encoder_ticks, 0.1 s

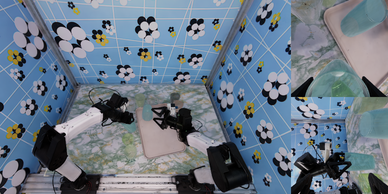R joints 15 78 28 37 -45 81, 317 -96 190, 49 86 -16, -8 -14 -99, 91. L joints -32 94 71 -39 10 -20, 322 70 131, 28 -39 -88, -30 -90 30, 78. Camera -112 -50 876, 63 1 -77, 0 -100 -1
2223,2941,2372,2471,1541,2965,91,1684,3115,2851,1604,2165,1824,78

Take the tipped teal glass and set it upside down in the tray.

2218,2932,2326,2647,1529,3074,91,1723,3058,2802,1705,2315,1747,36
